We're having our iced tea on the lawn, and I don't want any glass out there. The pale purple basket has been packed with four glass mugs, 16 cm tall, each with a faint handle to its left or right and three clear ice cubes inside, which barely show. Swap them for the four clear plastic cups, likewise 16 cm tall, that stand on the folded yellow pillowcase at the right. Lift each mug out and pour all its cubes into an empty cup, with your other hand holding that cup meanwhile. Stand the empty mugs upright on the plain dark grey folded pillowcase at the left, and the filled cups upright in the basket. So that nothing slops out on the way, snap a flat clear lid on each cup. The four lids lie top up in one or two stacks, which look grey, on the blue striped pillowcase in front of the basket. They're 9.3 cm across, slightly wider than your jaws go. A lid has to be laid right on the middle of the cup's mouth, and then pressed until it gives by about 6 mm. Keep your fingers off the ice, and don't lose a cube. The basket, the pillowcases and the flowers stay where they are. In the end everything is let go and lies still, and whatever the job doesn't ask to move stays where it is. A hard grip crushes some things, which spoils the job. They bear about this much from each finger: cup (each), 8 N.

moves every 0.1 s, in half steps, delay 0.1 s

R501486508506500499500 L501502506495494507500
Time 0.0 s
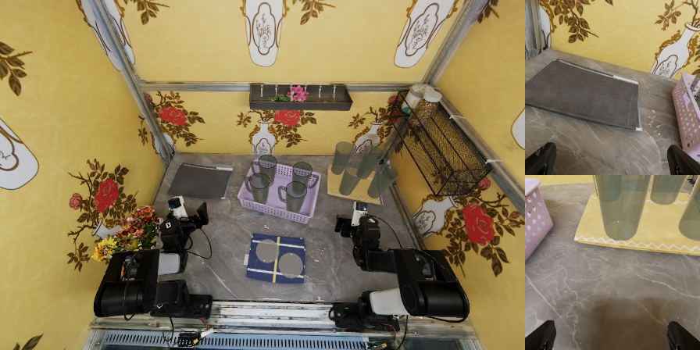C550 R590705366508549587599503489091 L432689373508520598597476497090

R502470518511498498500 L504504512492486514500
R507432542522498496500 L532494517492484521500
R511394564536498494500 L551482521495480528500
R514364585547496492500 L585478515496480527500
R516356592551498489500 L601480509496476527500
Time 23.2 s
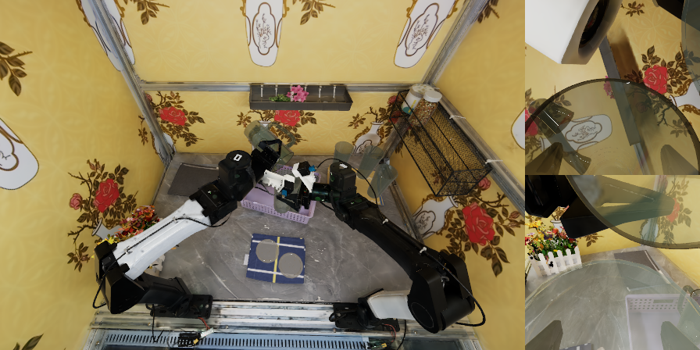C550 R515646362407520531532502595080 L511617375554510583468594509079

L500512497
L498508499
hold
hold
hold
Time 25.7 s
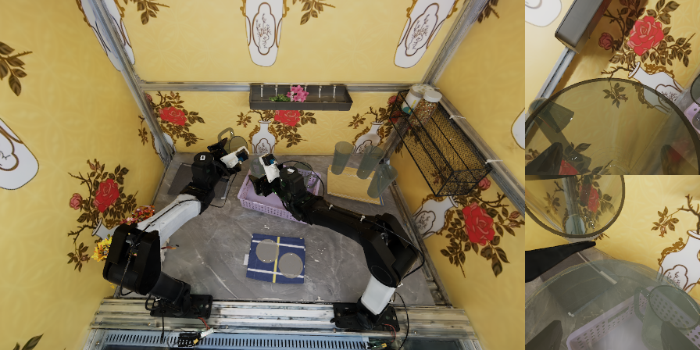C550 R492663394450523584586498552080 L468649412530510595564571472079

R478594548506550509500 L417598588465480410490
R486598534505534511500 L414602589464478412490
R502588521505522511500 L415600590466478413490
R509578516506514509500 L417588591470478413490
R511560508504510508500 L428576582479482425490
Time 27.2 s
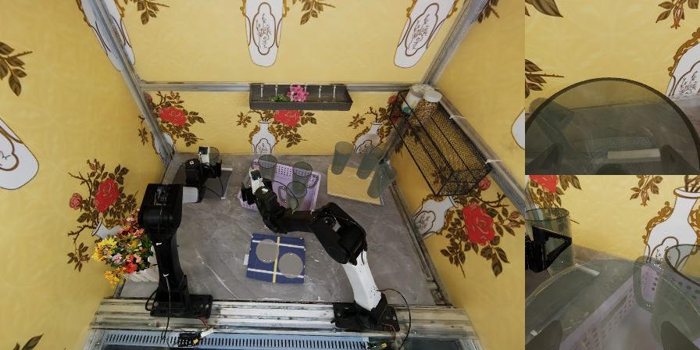C550 R489687399464520591593499537080 L442688435516524596598503482079

R506518499 L498524506496502495490
L498524506496502495490
L498526506496502495490
L498524506495502497490
L498520503495502497490
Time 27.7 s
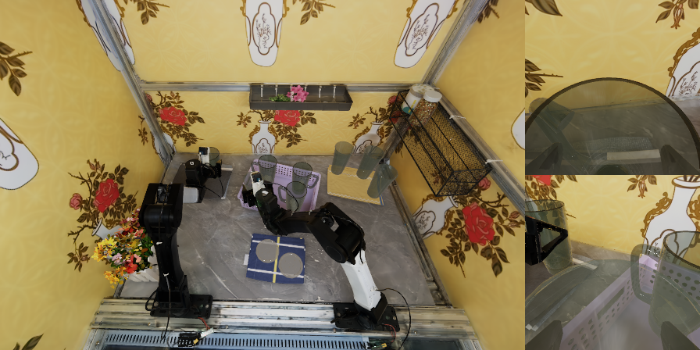C550 R490689399465521591593500536080 L442689435517523596598502482079

L497520500494502498490
L500520497493502500490
L500520497493500500490
L500518497493500500490
L500518497493500500490
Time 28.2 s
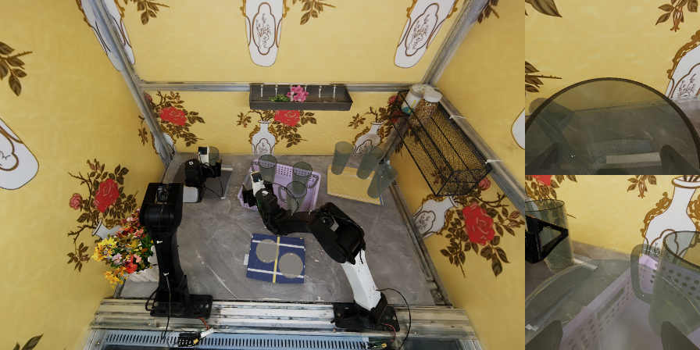C550 R490689399465521591593500536080 L442689436518522596598500481079

L500518497493500500490
L501518496493500500490
L501518496493500500490
L499518494493500500490
L499516494493500500490
L499516494493500500490
L499516494494500501490
L501516496
L501516496
L499516494
L499516494
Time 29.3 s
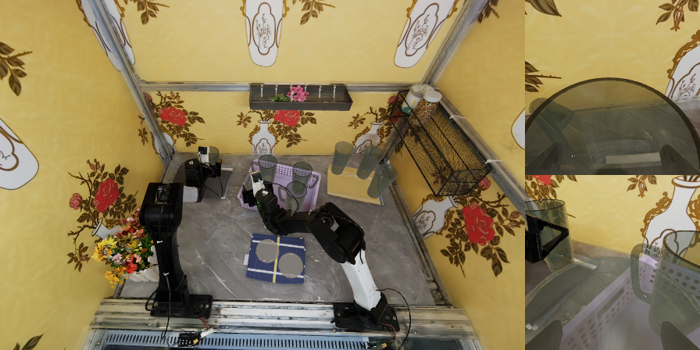C550 R490689399465521591593500536080 L442689436518523596598500481079

L501516496
R500502500501500498510 L501514496
R500502500500500500510 L501514496
R502498497500500500506 L499514494494500501514
R503494492 L499510492496500499512
R512482476500502500500 L496502478496500499510
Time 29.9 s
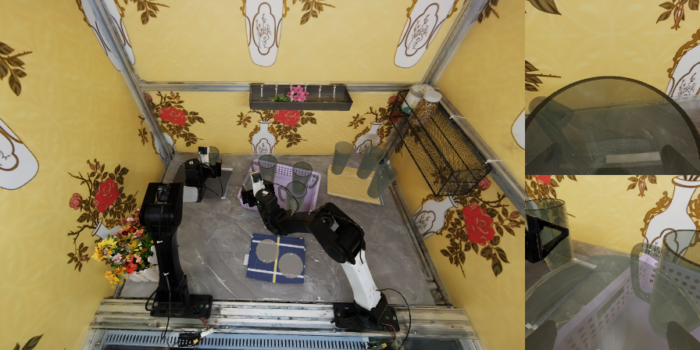C550 R490690399465522591593499536089 L442692435518526595598500481089

R517466461 L493476471
R530446436505506503500 L491448450510498500500
R542416422510510510500 L490412434519498501500
R562410407514520512500 L503390415526496501500
R578418398514528515500 L515388405529494501500
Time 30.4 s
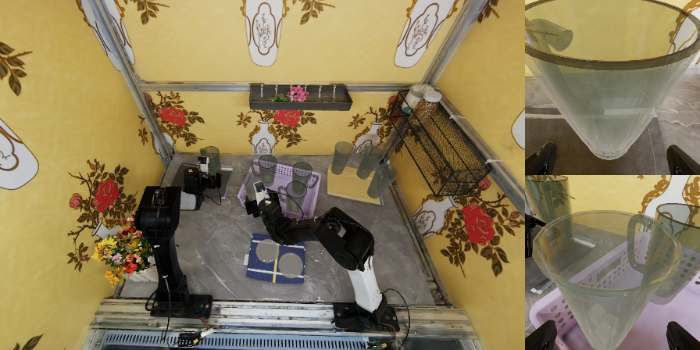C550 R497691384468527591594495534089 L440697421518536592598498482090

R598436398512534514500 L537404394529490501500
R613448401511538512500 L558418389526488501500
R626454427510536514500 L579424387526486501500
R635456450510532514500 L579426390526482498500
R646456487509528516500 L584426405526476498500
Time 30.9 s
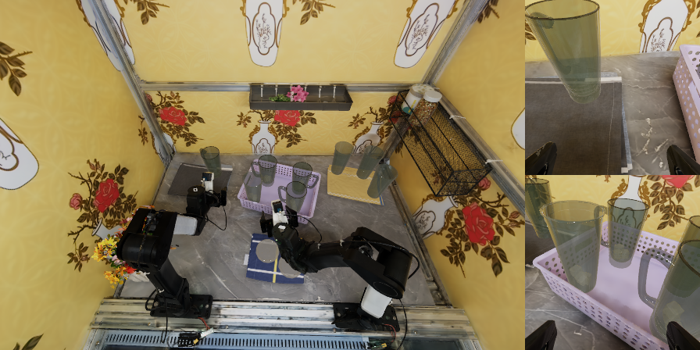C550 R517688363483525595598493520089 L454694394516536592598502482090

R652460509510522514500 L587430417525474496500
R662460530508522513500 L601434432522472496500
R655466530508514510500 L605446437518470495500
R645466530508508510500 L612448444516468494500
R641470528507504507500 L618444453516468491500
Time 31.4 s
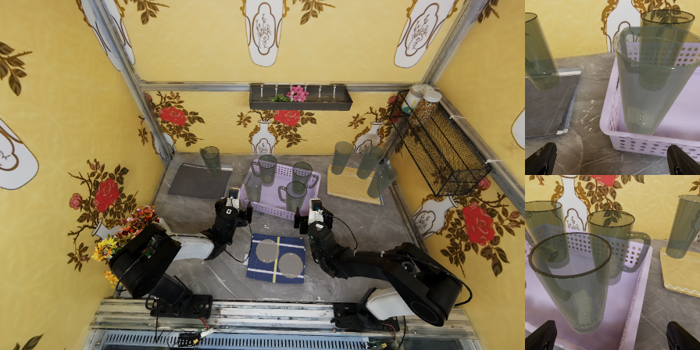C550 R553685367501524597600498500089 L482689375514532594598506483090

R637470527508502506500 L622456458513466492500
R634468528508500503500 L620468457512466494500
R634468528509500501500 L624480465511464495500
R636468529510500500500 L628488467509466497500
R638468533511504498500 L621492480511468495500
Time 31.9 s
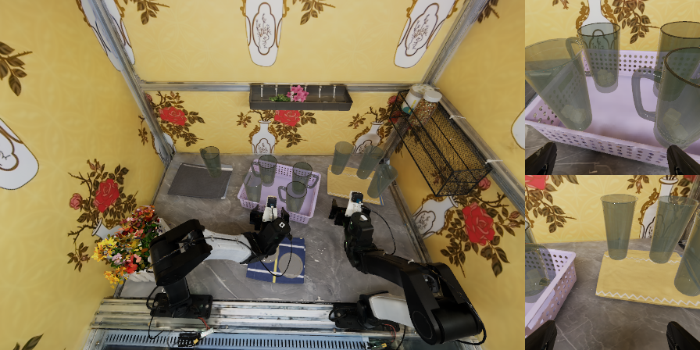C550 R589685372516525596599500484089 L515687367505529595600507493090

R641464540511508498500 L611494487510470492500
R633460554515512496500 L580496500511474491500
R627456562516518494500 L559496510510478490500
R596464562515516493500 L526492511509484491500
R575468560515514493500 L511486512509488491500
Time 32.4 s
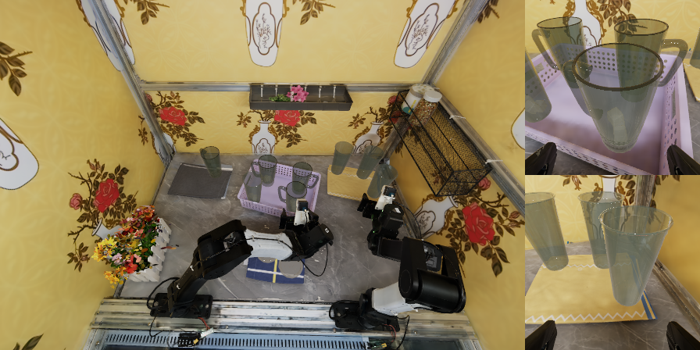C550 R619687381531527591595501467089 L535692367495529596600505503090

R544468548515508493500 L500478507510492492500
R529470535512504494500 L502474504511494491500
R518466520512502494500 L503474502511494491500
R515462513512502494500 L503474502510494492500
R515462510512502494500 L500476503510494492500
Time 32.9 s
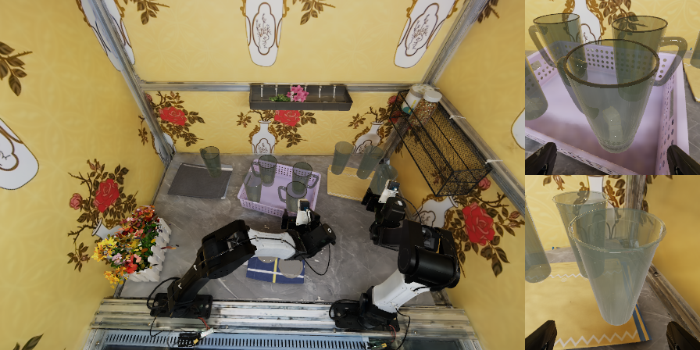C550 R622689385532526591594501466089 L535692367495529596600504504090

R515464510512502494500 L502476501510494492500
R515464510512502494500 L502478501509494494500
R515464510512502494500 L502482501506496495500
R511468508509502494500 L503486502505498496500
R507478505505500496500 L504490501
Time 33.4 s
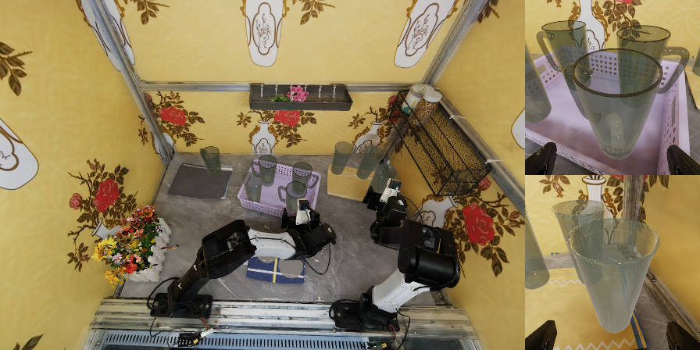C550 R623685387533522592594501466090 L534689368493525597600502507090

R503490502 L504494501
R502494501
R500496500
R497496500
R497496500
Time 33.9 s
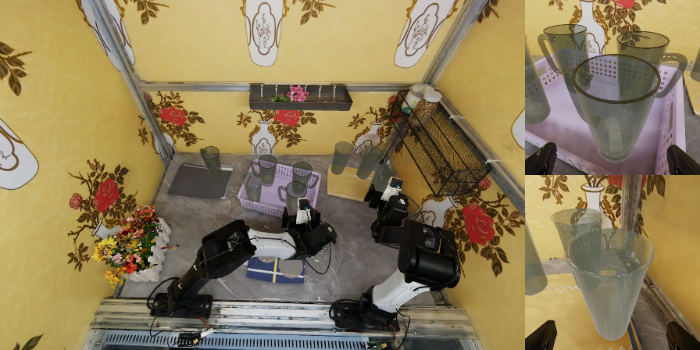C550 R624684387534521592594500465090 L535688368493524597600501507090

hold
hold
hold
hold
hold
hold
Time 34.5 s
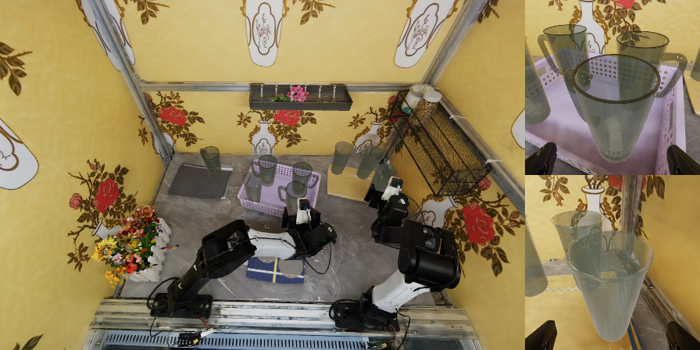C550 R624684387534521592594500465090 L535688368493524597600501507090

R498504499
R498504499
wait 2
R501504506 L500504503
R503506509 L501506508
R507510522 L502510518
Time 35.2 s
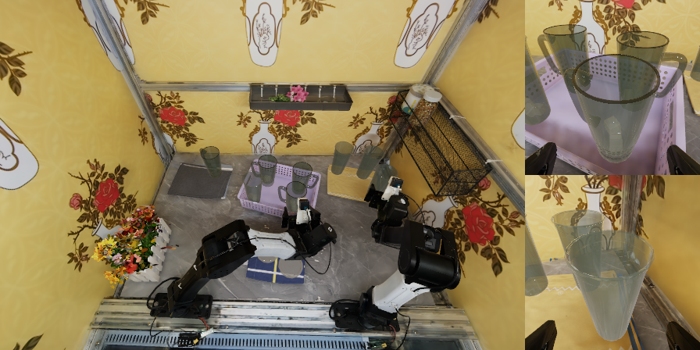C550 R624683388534520592594500465090 L535688368493524597600501507090

R512520532 L505514528
R517530546 L504520544
R519532553 L502520557
R520524558 L501514562
R520518558 L504506561
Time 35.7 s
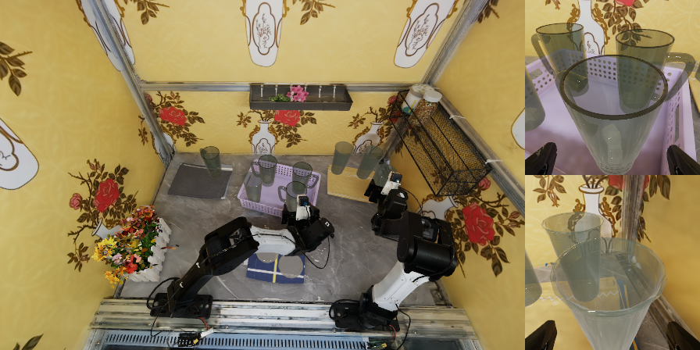C550 R628685396534520592594500465090 L534691376492524597600502508090

R519518553 L504502554
R517524546 L506500548
R512532532493500503500 L506504536
R507536522492500504500 L506506526
R502538511492500504500 L506506516
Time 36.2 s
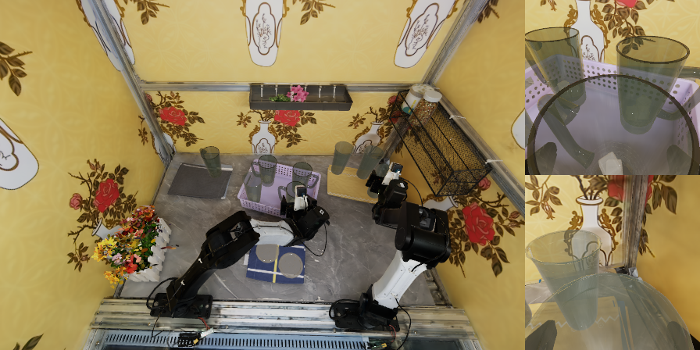C550 R631683405534518592594500465090 L534691384492524597600501508090

R501536506493500503500 L505506511
R500534503493500503500 L504504508
R500532503493500503500 L504504508
R500530503495500504500 L503506507
R499530504495500504500 L501504506
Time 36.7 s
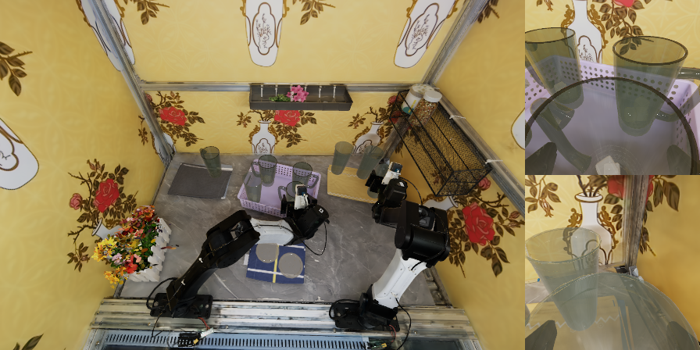C550 R631684405534519592594500465090 L535691385493524597600501507090

R499526502 L499504504
R499514502
R500502500500500500490 L500502500500500500478
R500498500500500500490 L500502500500500500478
R500498500500500500494 L500502500500500500488
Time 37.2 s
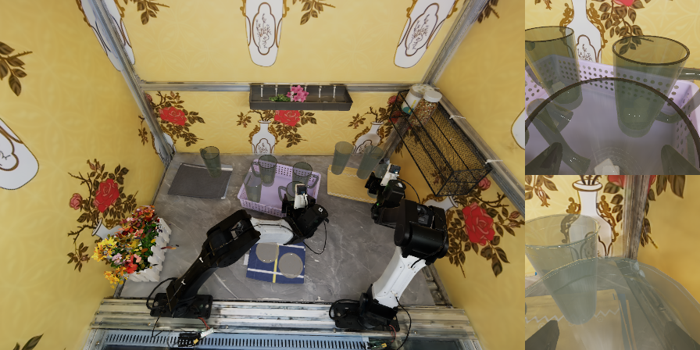C550 R631687406534521592594500465080 L535691385494524597600501506080

L501502498500500500489
L501502498499500502489
L501502498499500502489
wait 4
R500496500 L494470501502496497490
R501492498499500502500 L491438503507492493490
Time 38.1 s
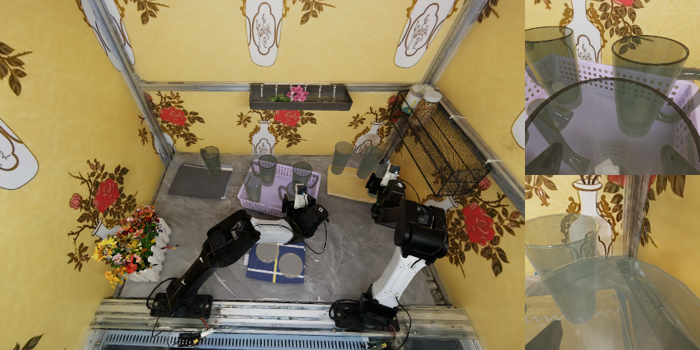C550 R631688406534522592594500465080 L535691385493525597600501507080

R500480497 L488400504510490492490
R500466497497500500500 L485360504514488490490
R493438500 L485320504516492487490
R489412502 L485278504521496483490
R467400502503494500500 L481246506527508489490
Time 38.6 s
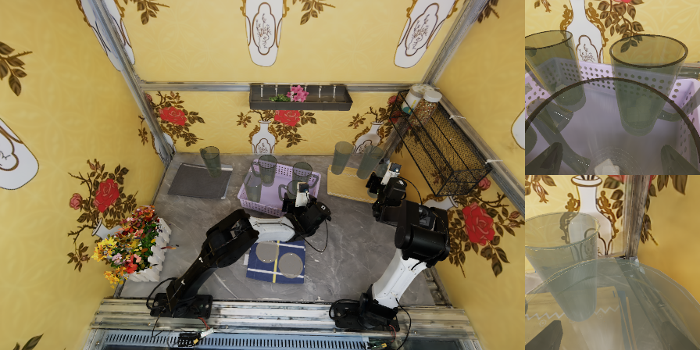C550 R631683406534524591594500465080 L535686385492527596599509506080

R447404499503486500500 L477234506532520496490
R410420486502470501500 L458248505539536517490
R385432476499456502500 L443274502542548537490
R357448456499440502500 L430298500544556555490
R337466440496428502500 L428300498547562562490
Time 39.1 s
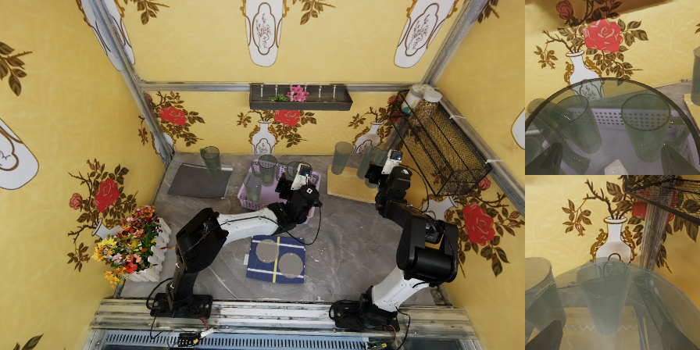C550 R617664404518520596598501482080 L528659387511519598593532484080

R325482429494422501500 L427294493550568564490
R323484425494418501500 L424284486554572562490
R322482422496418499500 L424286479556574563490
R325482419496418499500 L423296473555574568490
R324484416496418499500 L432320468553570571490
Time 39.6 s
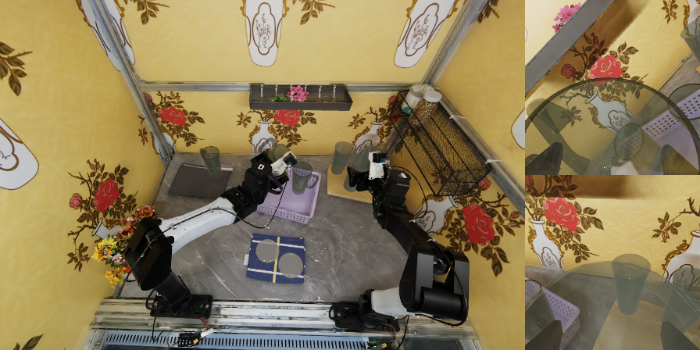C550 R585656392471520594596502529080 L509637390540518590556573461080

R327486416496418499500 L444330466550566572490
R331488414496418499500 L467348457548556560490
R334482413496418499500 L481364450548548550490
R337470416498420499500 L498396447542536534490
R340458415503420500500 L508416450535526520490
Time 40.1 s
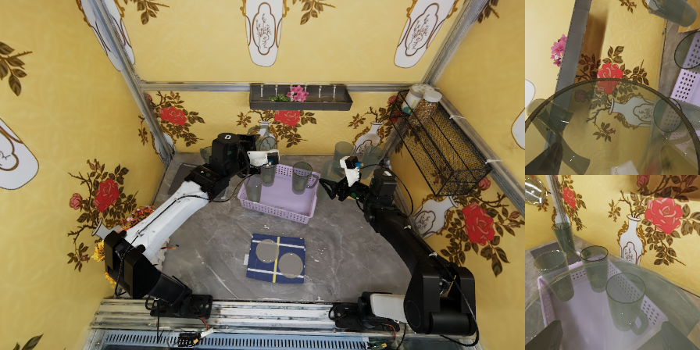C550 R552653379429522567570504572080 L500630390554534577506590456080

R343458415503422500500 L507410459534516504490
R347468415500422500500 L502392470535510492490
R363480427498430499500 L502380477537508485490
R379488435497438498500 L501372481540506481490
R414494452498454499500 L503370482539506479490
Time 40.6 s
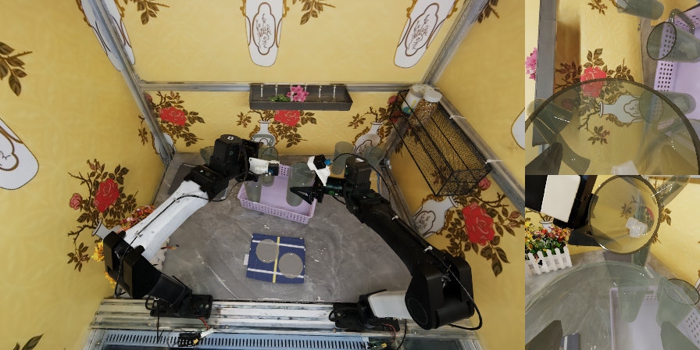C550 R522644366406520529530502596080 L500635387554542573494588454080

R439494462500466500500 L503368482539506479490
R468500475500480500500 L501372484538506477490
R484502484498488499500 L502382490535504478490
R494502488498492499500 L504404498530502482490
R495504489498494499500 L508438506522500486490
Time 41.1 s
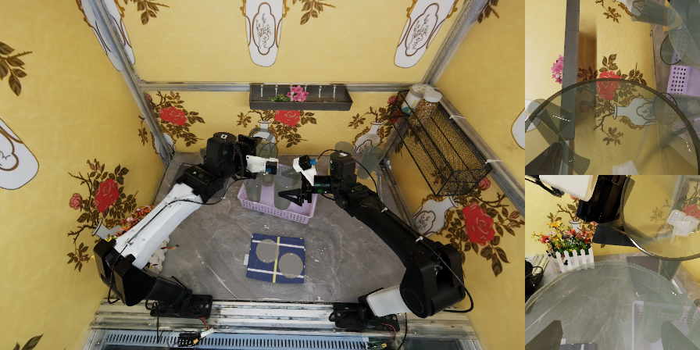C550 R515642362404520517518501598080 L500621384558528576499594466080

R495506489 L508472510513500492490
R494504491 L505494511505500496490
R496504492 L503504509
R496504495 L501510508
L501514508
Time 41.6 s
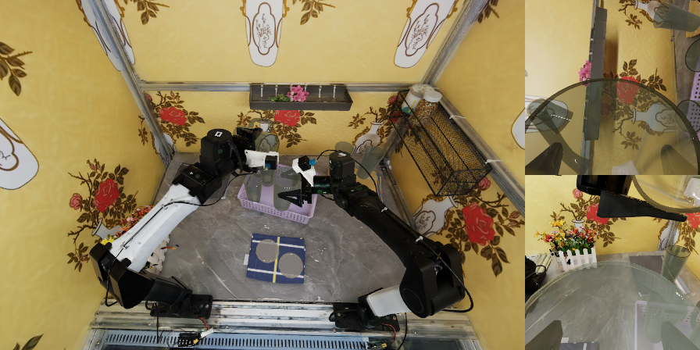C550 R515643361403520515516502599080 L501616384560522577502596471080

L501516508
L503518507
L504518505
L502516504
L500514503
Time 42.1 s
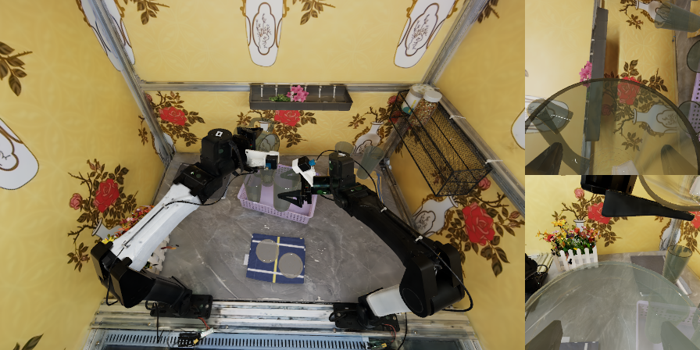C550 R514643361403520515515502599080 L501617385560522577502596471080

L500510500
L500508500
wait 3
L502500497502498501490
L503500495505496503490
L506498487510496507490
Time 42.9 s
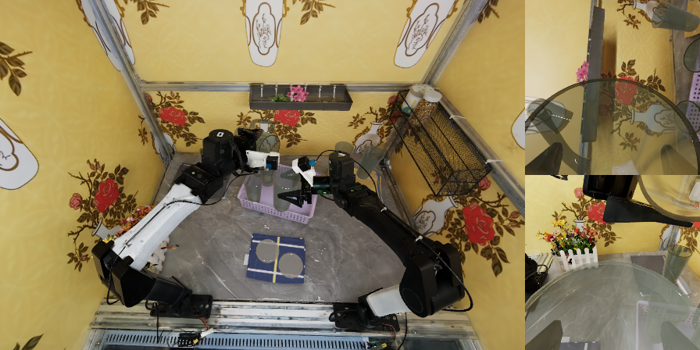C550 R514643361403520515515502599080 L501619385560524577501595470080

L514492480515496510490
L517482473521496515490
L517472468529494515490
L512466469532494517490
L505462472533494516490
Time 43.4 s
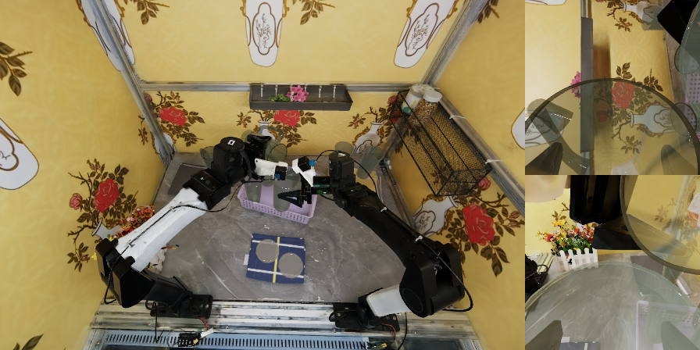C550 R514643361403520515515502599080 L509623380559525577490597476080

L493452478534494514490
L487450481534494514490
L484452484531494512490
L486454485528494512490
L486454485528494509490
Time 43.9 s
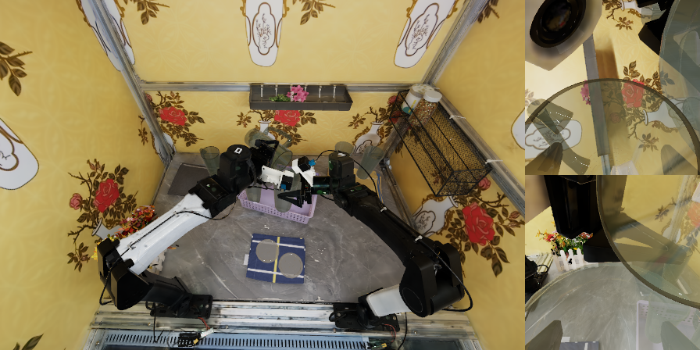C550 R514643361403521515515502599080 L511622377557520580478597491080

L486454485528494509490
L486454485526494508490
L485452487526494508490
L485454487526494508490
L486454485524494507490
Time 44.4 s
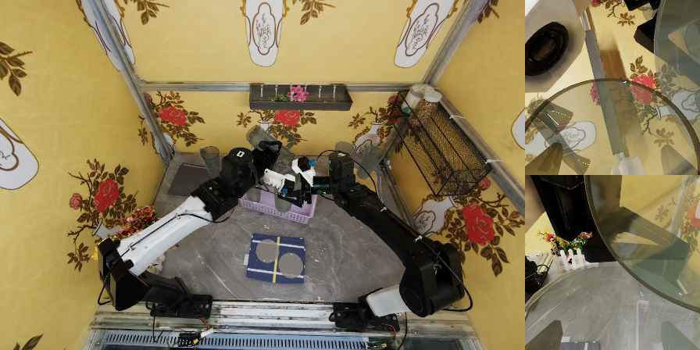C550 R514643361403521515515502599080 L512621376556517581470595500080

L484456484521494505490
L484458484518496503490
L482460487514496500490
L481462489511496498490
L482464490509494497490
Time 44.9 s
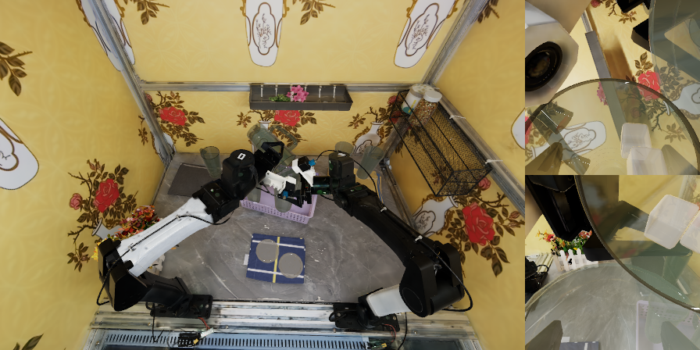C550 R514643361403520515515502599080 L513620376556515582465594506080

L482464490509494494490
L484466491509496494490
L489476495505498496490
L497492498
L502506501
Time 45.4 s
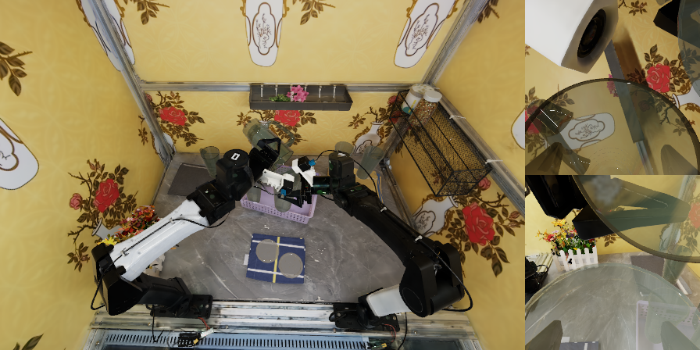C550 R514643361403520515515502599080 L510614374554509584468594511080

L503510502
L505512503
L503510502
R513502502502510501500 L498504510493502493490
R525506506504520501500 L490494518489502485490
R558520504502540501500 L462490537485498465490
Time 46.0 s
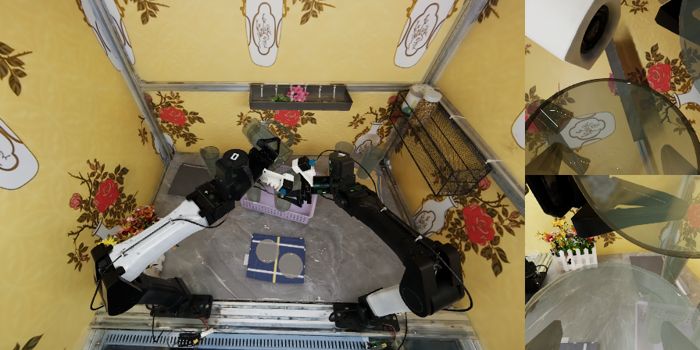C550 R515643361403520517517501598080 L510614374554509583470595510080

R585532503500556500500 L436486553484494450490
R622532510497574500500 L401496568486484432490
R644526520497586500500 L381508566488476419490
R659510531496594499500 L368520557493472412490
R663500536494598501500 L364516552499468407490
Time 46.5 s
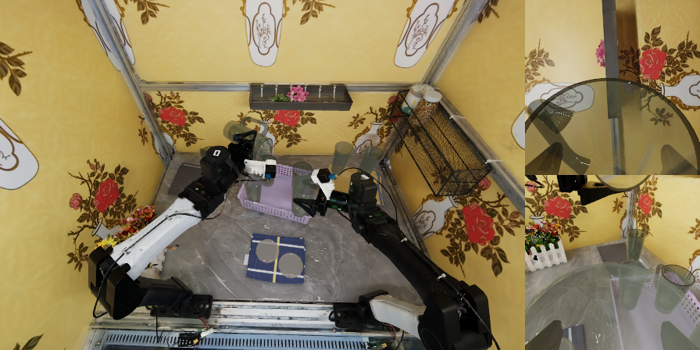C550 R536647360418520554555499583080 L490622389541505591501600495080

R666492538494598501500 L359514548506464404490
R668500535489598502500 L356512549507462402490
R653508529486588502500 L351512550508456401490
R636514522488578504500 L346518553507454402490
R601514512489558505500 L347534559503452402490
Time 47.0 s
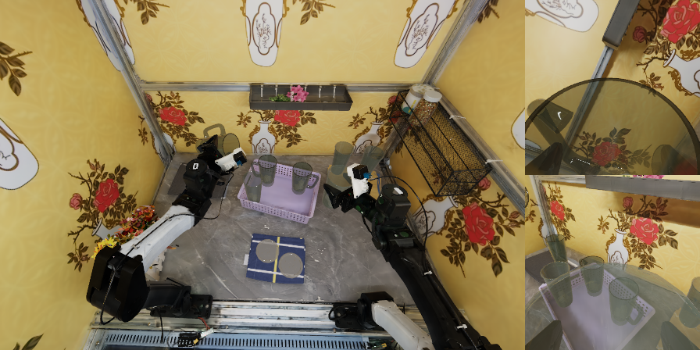C550 R563641366458518589590498543080 L461631399512493599552585500080

R576510507492542504500 L347556562499452404490
R549510503493526503500 L352568562498454406490
R533510501496518502500 L357572561498454408490
R523506499496512502500 L367574568501458415490
R518506498498510503500 L377568575506460421490
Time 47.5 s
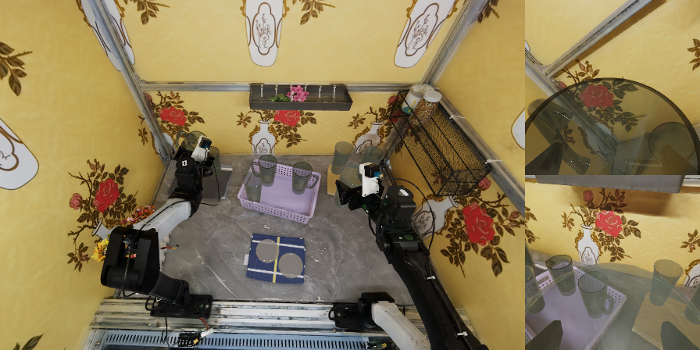C550 R571642367472520594596499529080 L430647413475503597587545521080

R516504499498508503500 L390576581508464430490
R514504498499508502500 L399592586506468436490
R512504496499506502500 L406602586504470439490
R508506499 L409604585504470442490
R506508499 L419600575505472450490
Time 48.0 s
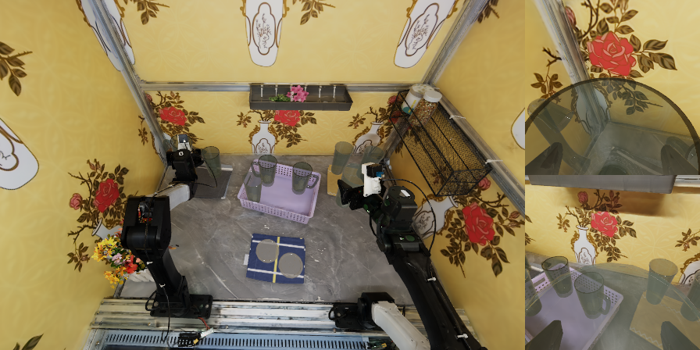C550 R573641367474519595597500526080 L413665429460515590591516538080

R502510501 L429600563505476457490
R500510500 L447596541503482471490
R500510500 L462592527503486478490
R497508500 L474570513502490487490
R497504500 L480546508506492492490
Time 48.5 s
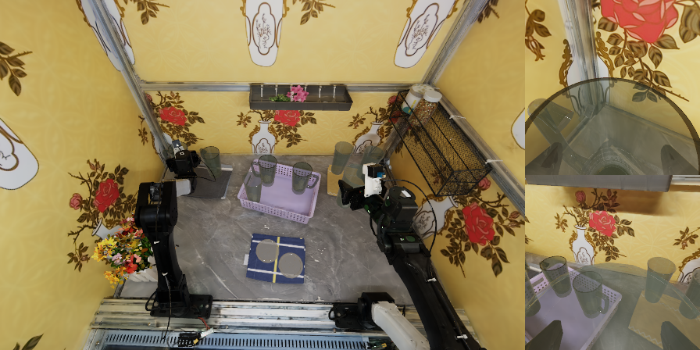C550 R573642367475520595597501526080 L405686437455525586589502546080

L484526506505494496490
L485522504502496497490
L486520502
L486520502
L484518501
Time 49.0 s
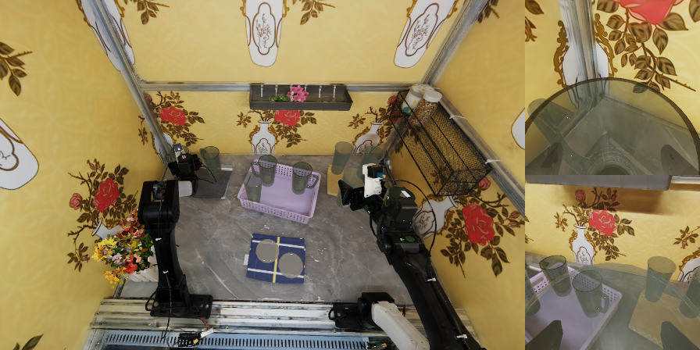C550 R573642367475520595597501526080 L405689438455525586589502546080

L486518502
L484518501
L484518501
L487518501
L490516498
L495516497
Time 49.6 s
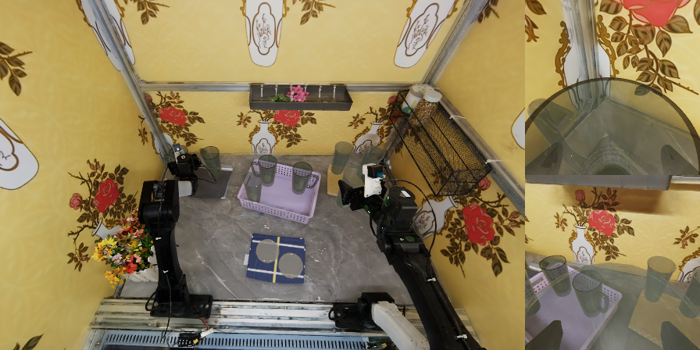C550 R573642367475520595597501526080 L403689439454523586588500547080

L498516496
L498516496
L498516496
L500516497
L500514497
L498514496
L501514496
L501514496
L501514496
L501514496
L501514496
L501514496
L501514496
L501514496
L501512496
L501512496
L501512496
L501512496
L501510496494500501514
L500510493496500502512
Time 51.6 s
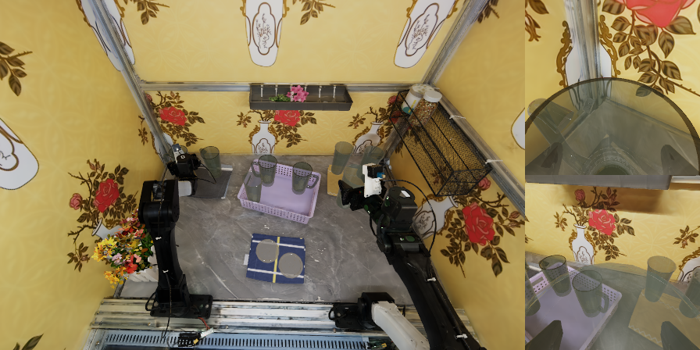C550 R573642367475521595597501525080 L403689439454523585588500548081

L507502483497500500509
L513488475
L528466456502500501500
L540438443509500501500
L553404425513498502500
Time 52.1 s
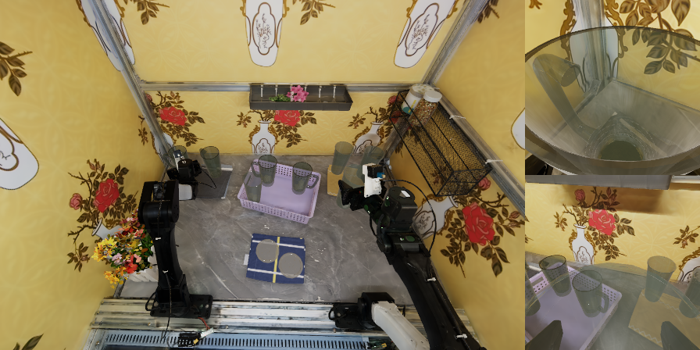C550 R573642367475521595597501525080 L404696428451532581586505550090

L569384419516500501500
L582376411514500500500
L585378403512500501500
L585382396509498501500
L584388393506498502500
